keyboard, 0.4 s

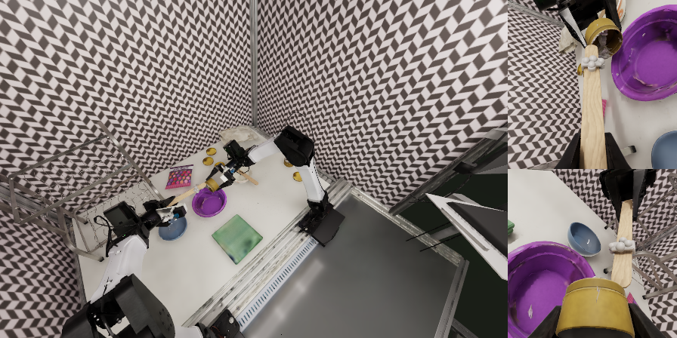R -187 640 445, -72 28 -63, -63 -65 43, 62. L -318 590 327, 28 41 87, 25 84 -48, 19. Camera 765, 0 77 64, 100 0 0

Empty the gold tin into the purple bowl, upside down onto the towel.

R> x41 L> a16 r11 s1 i2 q3 j1 x19
